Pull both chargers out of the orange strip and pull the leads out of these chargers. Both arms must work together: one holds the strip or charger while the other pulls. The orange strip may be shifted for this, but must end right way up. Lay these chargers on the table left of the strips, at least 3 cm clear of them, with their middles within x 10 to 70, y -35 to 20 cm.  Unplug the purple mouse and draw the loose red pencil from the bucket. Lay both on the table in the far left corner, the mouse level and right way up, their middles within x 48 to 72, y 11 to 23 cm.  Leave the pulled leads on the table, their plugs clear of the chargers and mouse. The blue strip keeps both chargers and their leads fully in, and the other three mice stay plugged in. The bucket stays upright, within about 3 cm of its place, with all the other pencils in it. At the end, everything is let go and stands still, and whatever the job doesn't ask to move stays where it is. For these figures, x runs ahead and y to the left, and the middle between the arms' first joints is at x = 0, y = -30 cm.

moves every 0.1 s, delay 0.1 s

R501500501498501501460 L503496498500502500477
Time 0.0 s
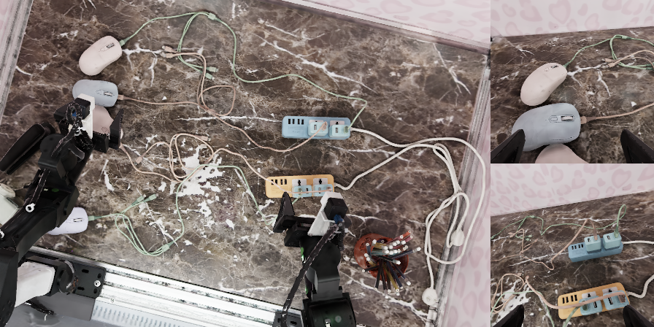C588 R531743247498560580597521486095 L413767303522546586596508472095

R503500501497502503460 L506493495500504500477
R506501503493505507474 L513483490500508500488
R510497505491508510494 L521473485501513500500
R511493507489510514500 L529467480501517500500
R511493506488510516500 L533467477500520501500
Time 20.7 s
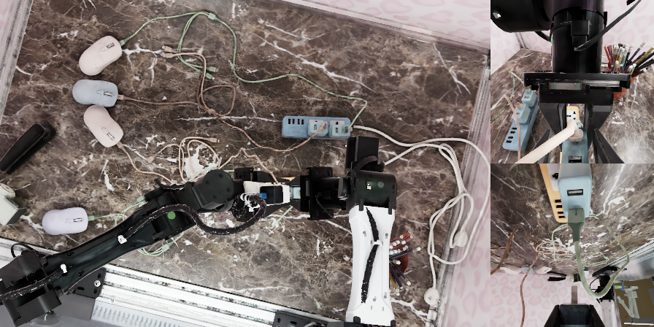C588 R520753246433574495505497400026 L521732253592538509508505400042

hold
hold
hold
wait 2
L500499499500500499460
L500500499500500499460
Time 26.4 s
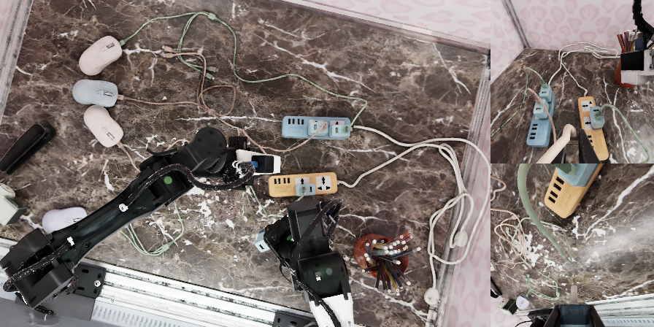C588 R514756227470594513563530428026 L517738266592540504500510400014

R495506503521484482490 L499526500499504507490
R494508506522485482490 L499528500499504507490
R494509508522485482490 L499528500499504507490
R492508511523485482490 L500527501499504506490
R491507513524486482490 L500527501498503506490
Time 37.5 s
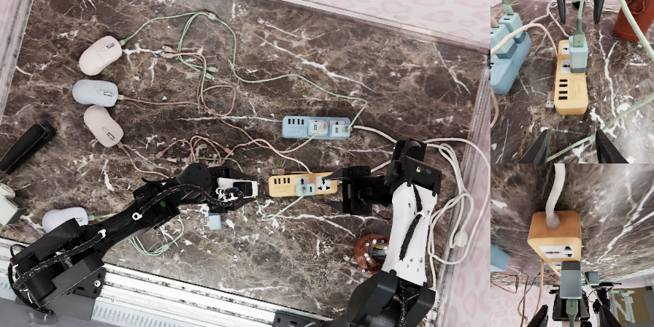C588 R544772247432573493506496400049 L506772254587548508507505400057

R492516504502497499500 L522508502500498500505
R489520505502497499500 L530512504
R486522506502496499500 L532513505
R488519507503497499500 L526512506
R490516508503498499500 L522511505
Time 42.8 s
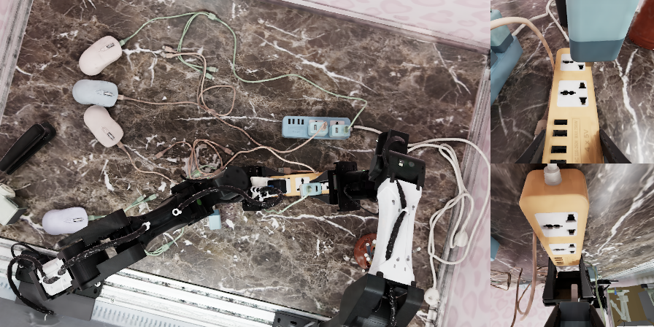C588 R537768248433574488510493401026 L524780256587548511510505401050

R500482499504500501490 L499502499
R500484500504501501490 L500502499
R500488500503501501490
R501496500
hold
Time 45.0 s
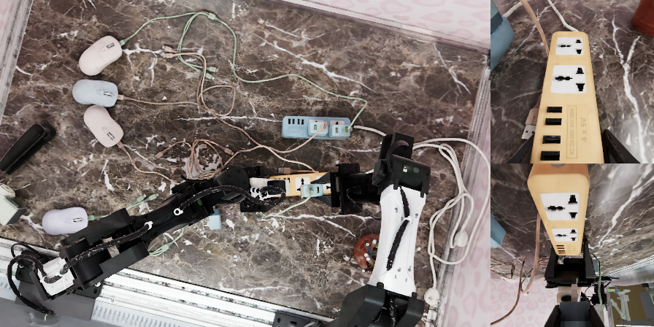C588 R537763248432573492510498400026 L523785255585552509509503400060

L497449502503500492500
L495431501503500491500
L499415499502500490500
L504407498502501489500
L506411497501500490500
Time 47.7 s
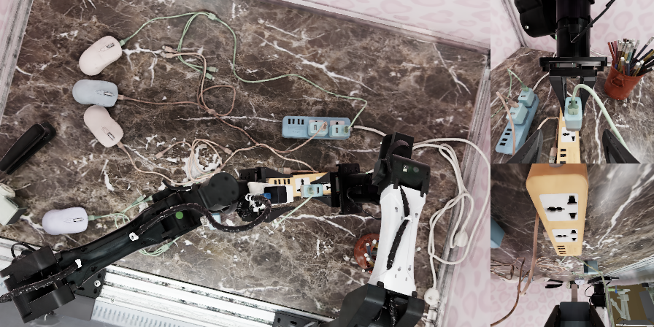C588 R537763248432573491510497401026 L523737253592537511510505401060

L500504500
L503505500500499501481
L506507500500499501481
L514509501500498501489
L518511503500497502500
L517508505500496501500
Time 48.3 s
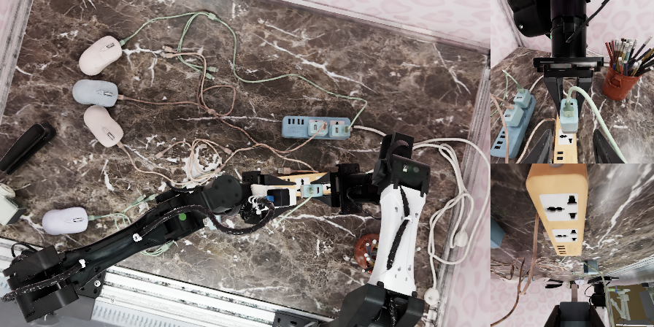C588 R537763248432573491510497401026 L526739251592538510509505400042

L514506506500496501500
L512505507500496501500
L512505508501496500500
L511506506501497501500
L510506505
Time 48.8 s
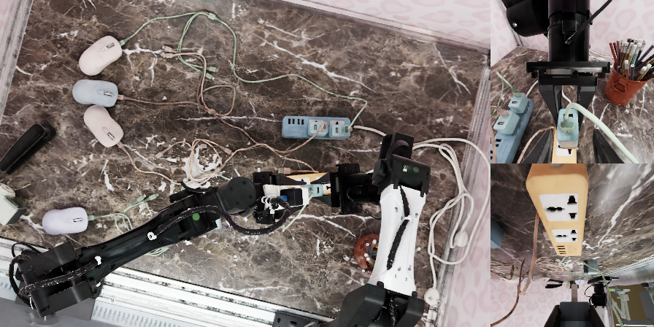C588 R537763248432573491510497401026 L531741252592538511510505401042

L511504506
L510505506
L508505506
L505506505
L503504504
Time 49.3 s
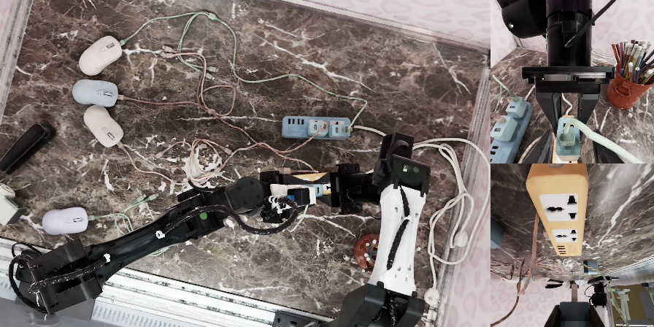C588 R537763248432573491510497401026 L534741252592537512510505401042

L502504504
L502504504
L502504504
L501503503
L500503502
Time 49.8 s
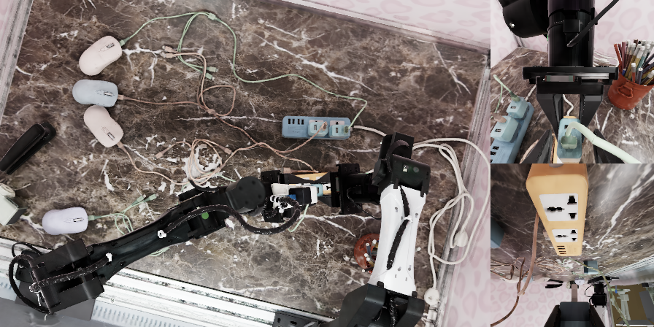C588 R537763248432573491510497401026 L534742253592538513511505401042

L499502501
L500502501
hold
hold
L499502499
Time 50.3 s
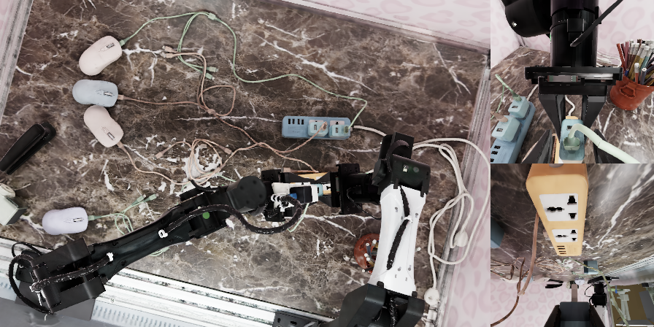C588 R537763248432573491510497401026 L534742253591538514512506401042

hold
hold
L499501500499500500460
L499501500499500500460
L499501500500500500482
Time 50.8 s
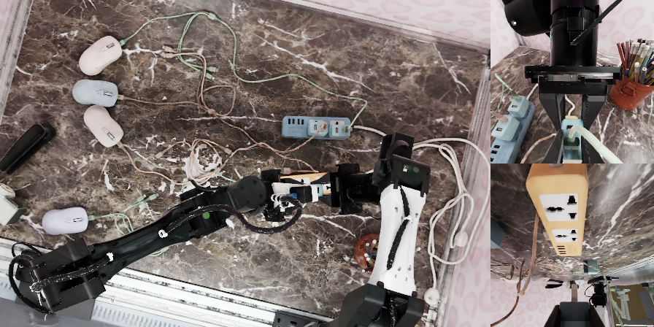C588 R537763248432573491510497401026 L534742254591538514513505401014

L499501499500500500487
L499501499500500500487
L499501499500500500487
R500502501 L500497499500501499490
R500503501 L500493499500501498490
R500508501 L502482499501501496490
R500512501 L503472499502501493490
R500516501 L505461500504501490490
R501519502 L507448501505501487490
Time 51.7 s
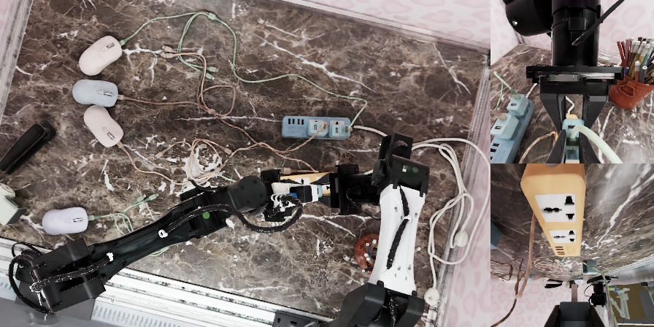C588 R537764247432572491510497401026 L534743253591539513512505401014

R502520503 L509439502506501484490
R503520504501499497490 L510431502508501482490
R505518505502499496490 L511429503508501481490
R506516505502499496490 L512427503508501480490
R506516506502499495490 L512427503508501480490
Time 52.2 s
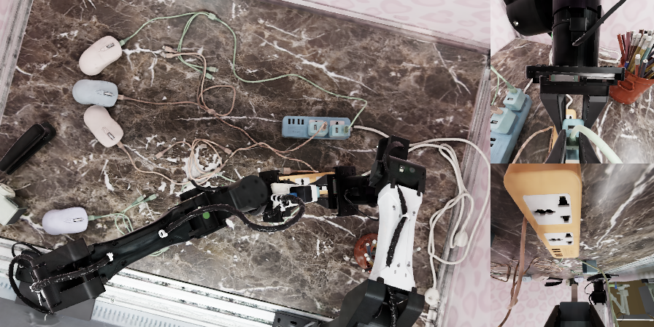C588 R535766246429570491509496401026 L534745253590543512512503401014

R506515506502499495490 L512427504509501480490
R506515506502499495490 L512427504509501480490
R507515506502499495490 L512427503509501479490
R506515506502499495490 L512428503508501479490
R506515504501499495490 L512427504509501478490
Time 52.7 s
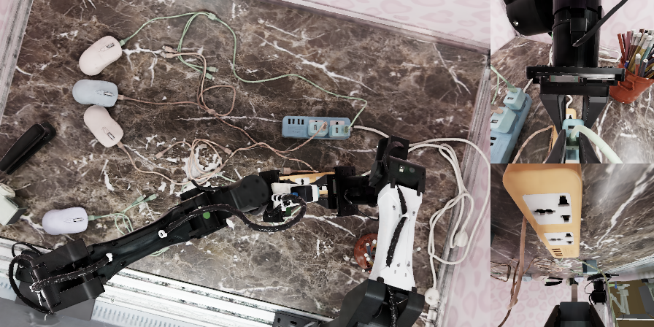C588 R535766246429570491509496401026 L534745253589544512512503401014

R506515504501499495490 L512429503509501479490
R507516504501500495490 L511430503509501478490
R502506502 L502467500504501489490
R499496501 L499528499498500505490
R498492500 L502569502493500516490
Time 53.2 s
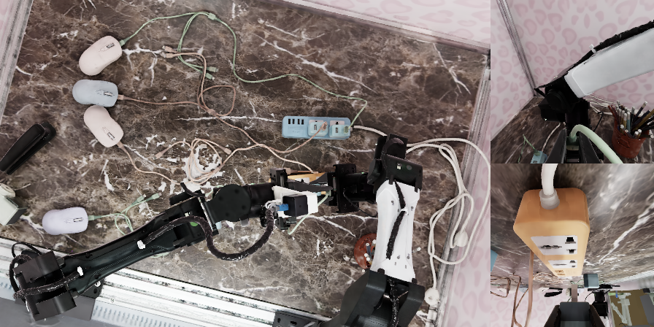C588 R538773248434574491509496401026 L534703252599506514513514402014

R497491499 L502580503492499519490
R497490498 L502580503492499519490
R496490498 L502580503492499519490
R496489497 L502580503492499519490
R496489497 L502580503492499519490
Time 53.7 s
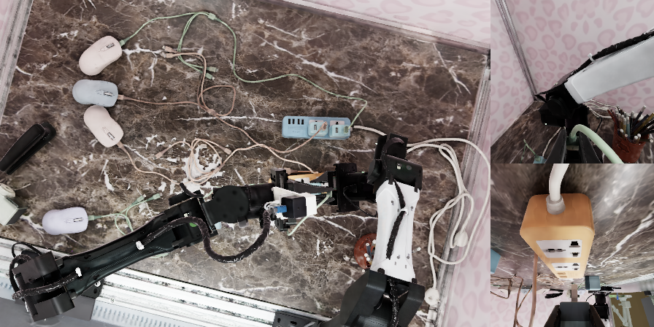C588 R538774248434575491509497400026 L534703252599506514513514402014

R496489497 L502578503492499519490
R496490498 L501567503493499516490
R497492499 L499542502495499511490
R497493500 L498512502499499504490
R498494499502499501490 L499492502
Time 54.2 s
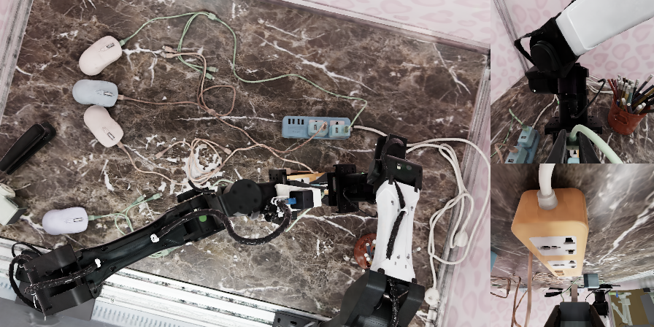C588 R538773247433574490509495401026 L536724253596523513511509401014

R498495496503499500490 L500487502502499497490
R496494483505496498490 L500486503502499497490
R494493471508494495490 L500486503502499497490
R493492465514490492490 L500486505501499497490
R494492465518487488490 L500486506
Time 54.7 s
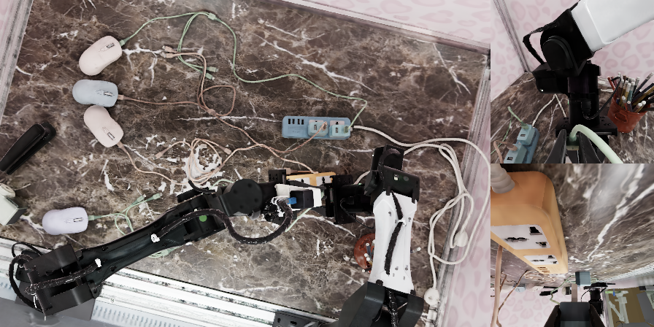C588 R535771238434574490512497401026 L536725253596524513511509401014

R497496479516488489490 L500485506
R498499486516487488490 L501485506501499498490
R498501488517485486490 L501485506
R496501482519483484490 L501484508501500498490
R495497481521482483490 L501485509501500498490
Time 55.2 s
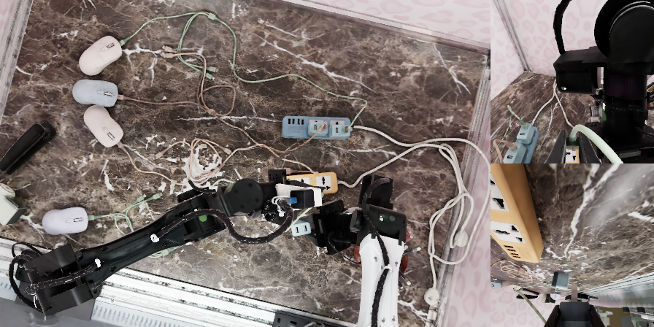C588 R532769228444582493525509404026 L536725253596525513511508401014

R497497484522482483490 L501485510501499499490
R497498485522482482490 L501487510
R498499485521482482490 L501488510
R498498486521483482490 L500489510501500499490
R497499490521483482490 L500489511
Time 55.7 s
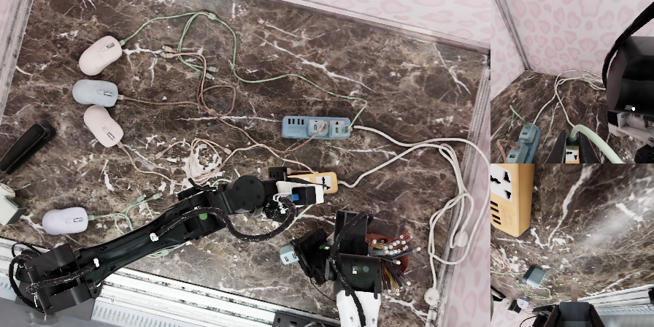C588 R527765216461592504551525418026 L536725254595527513511507401014

R495500493521483482490 L500487511501500499490
R491502499521484483490 L501487510
R488503505522485483490 L501487509501500499490
R486503510523487483490 L501488509
R485503513524488484490 L501488509501501499490
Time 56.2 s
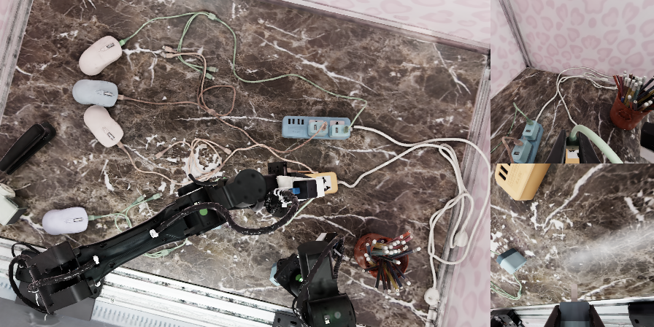C588 R520766209476596514576528441026 L536725257595529513512506401014

R485501516525490485490 L500488510
R484499518525491485490 L500488510502500499490
R482498519526491486490 L500491508502501500490
R480497520527492487490 L500494506502502501490
R480496520527492488490 L499508500503506504490
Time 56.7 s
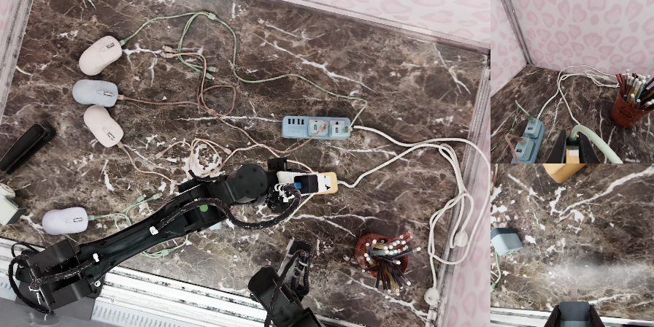C588 R512768207488595530592521468026 L536725258594532513511506401014

R479494520527493489490 L497521495503509507490
R484492521523497493490 L497519495503508506490
R485492520521498495490 L496525493503509508490
R485492519520498496490 L495529490503510509490
R482493516520496495490 L494537487503512511490
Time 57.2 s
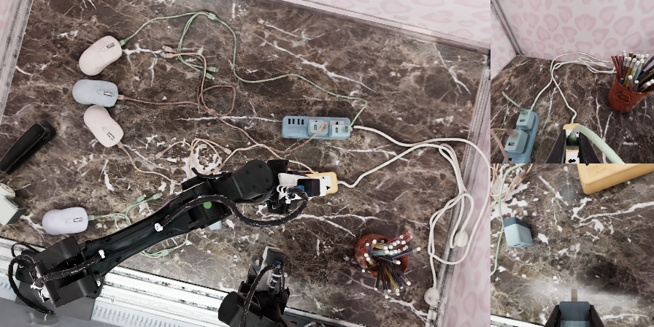C588 R506768207495589546598513485026 L536735255591541505502508400014

R484493515517497497490 L495532489503510509490
R480494517517497498490 L495534487502511509490
R476495518518496498490 L494535485502512510490
R470498517519494496490 L493540483502513511490
R474496517517496498490 L495533485502511509490
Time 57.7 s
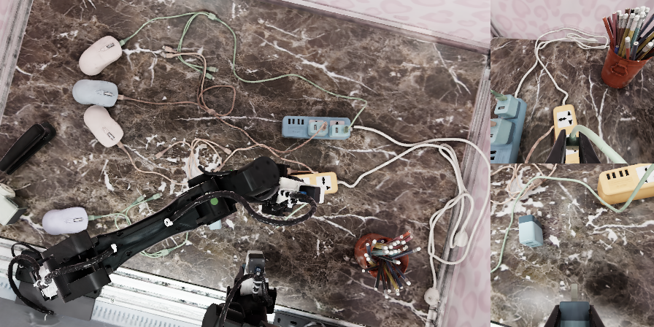C588 R500770208498584554600505495026 L536749251585552497491509401014

R470497520517495499490 L496532483502512509490
R465499522517495499490 L498532482502513508490
R459502522518493498490 L499535481502514509490
R463498520516494500490 L500526485502512507490
R464496521515496504490 L501522486502511506490
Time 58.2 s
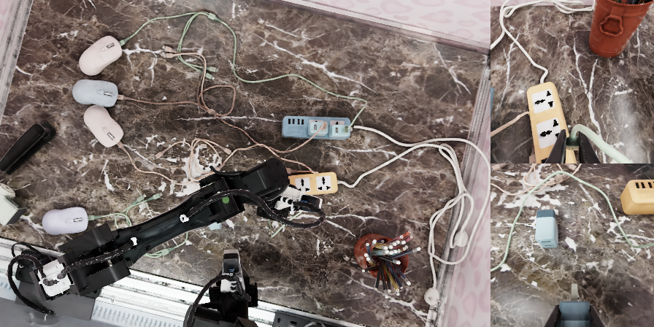C588 R491777210502578562600493506026 L534769244574566487477506403014

R466495522514497506490 L502517487502510504490
R467498521513498505490 L503515489502510504490
R470497519512498505490 L503515489501509504490
R472494518512499506490 L502512490501508503490
R474491517511499506490 L501508492500507502490
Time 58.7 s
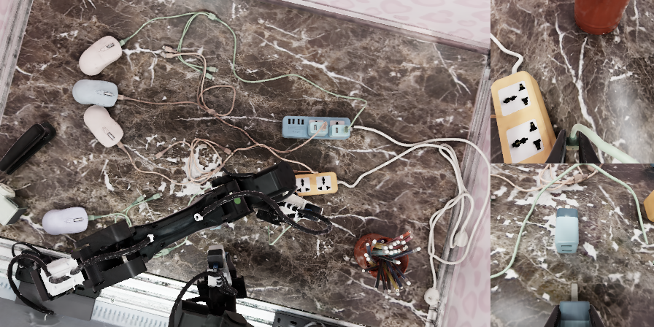C588 R485781213500575566599491510026 L535777241568571483469506405014

R477492515510500506490 L502505493500506501490
R481495513508500505490 L503503494500505501490
R483497512507500505490 L503503494500505501490
R485500511506500504490 L503503494500505501490
R486502510505500504490 L503504494500505501490
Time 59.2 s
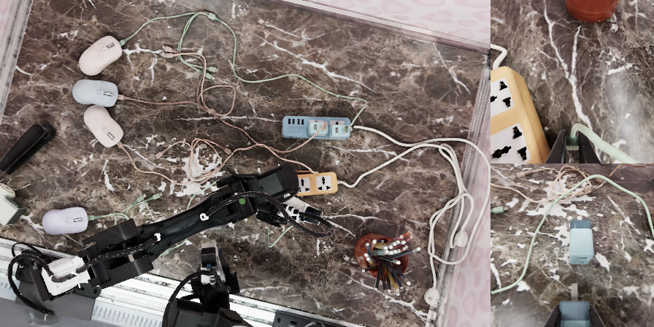C588 R481782216498571570599493510026 L535782238564574480465505407014

R487503508504500503490 L502503495500504500490
R489503506503499502490 L502500496500504500490
R491503504 L502498496500503499490
R493502503 L502497497500503499490
R494503503 L503497497
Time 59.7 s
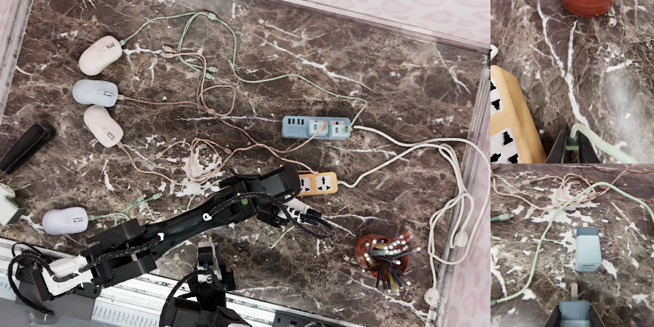C588 R479782217497569573599494510026 L535783238563575479463505407014

R493503502 L503497497
R493503502 L503497498
R495502502 L502497498
R497502501 L501498498
R498502500 L500500499
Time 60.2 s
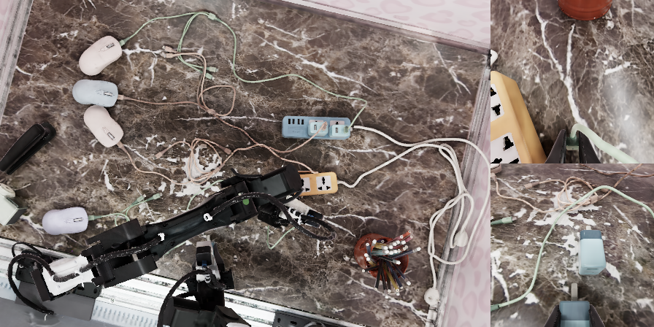C588 R478782218496567574599495510026 L535783237563574478461506408014

R499502499
R499502499
R500502499
R500502499
R500502499
R500502499
R500502499
R500502499
R501501499
R501501499498500500519 L500500500500500500517
R501502499498500500519 L500500500500500500517
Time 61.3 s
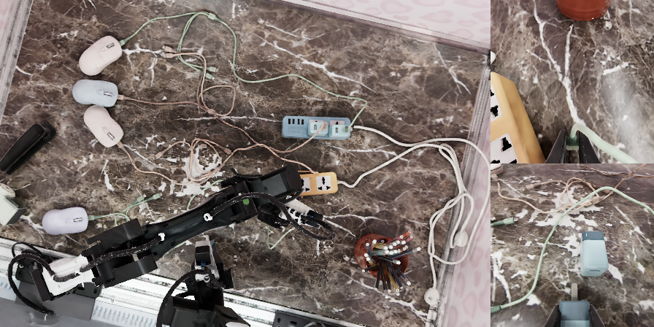C588 R478782218496567574599495510027 L535783237563574477461505408015

R501501498499500500517 L500499500500500500514
R501494503503502501500
R501490505505502502500
R501490506505502501500
R501486503505502501500 L498497501
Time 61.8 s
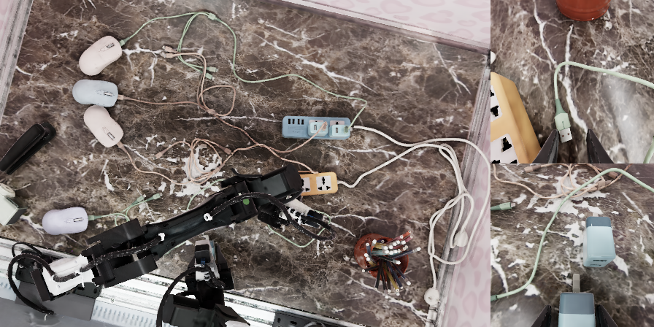C588 R478785217495572570599494513044 L535783237563574477461505408029

R501483501505502501500 L496493502
R502476496504502502500 L491484504
R502470491503502502500 L487474506
R506465487 L483460507
R512464486501503501500 L479446511500499498500
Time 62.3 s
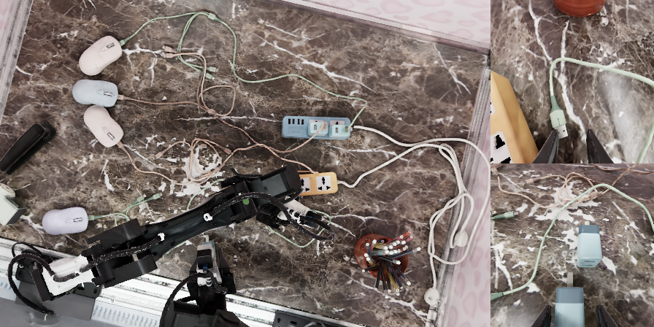C588 R479778214495569572599495512044 L533782236560576476460503408029

R525470486499504500500 L483438511498499494500
R534477487498505498500 L488439508495499491500
R541483487498506498500 L498449502490499487500
R545489486497506497500 L506457498486499484500
R548494486497506495500 L513462495483499481500
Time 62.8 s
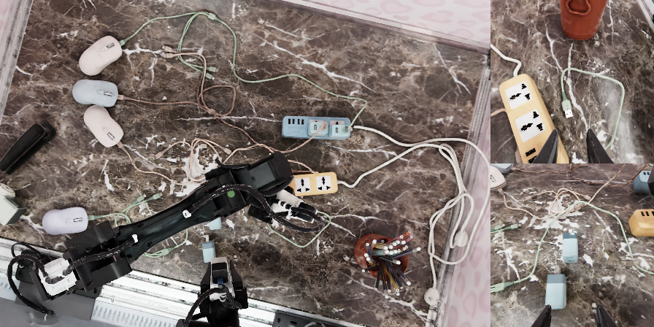C588 R489767210495570571600500507044 L531766240568568472461500408029

R548495486497506495500 L519461495481498478500
R543496487497505495500 L523458495481498476500
R539497489497504495500 L525456496480498474500
R530499491497503496500 L526459496480498473500
R522501493497502496500 L525465496480498474500
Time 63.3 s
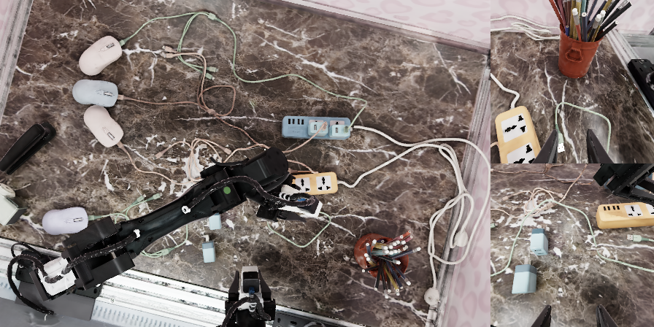C588 R503763206500572569600499501044 L537755239582542461463487408029

R514503495498502496500 L526474495480498474500
R509505496498501497500 L526482493479498475500
R505504497 L525486490480498476500
R504504497 L525483485480498475500
R503504497 L525478484484499477500
